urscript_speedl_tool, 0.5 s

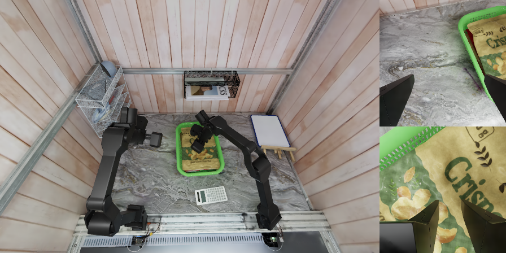R 56 766 506, -31 94 16, 49 2 87, 26. L -198 590 422, 15 80 58, 97 -1 -23, 85. Camera 896, 0 77 64, 100 0 0

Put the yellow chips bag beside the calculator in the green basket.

speedl(in_tool([-0.100, 0.036, -0.208, -0.31, 0.24, 0.57]), a=5) # right
rq_move(1) # right
speedl(in_tool([0.000, 0.000, 0.000, 0.00, 0.00, 0.00]), a=5) # left
rq_move(0) # left
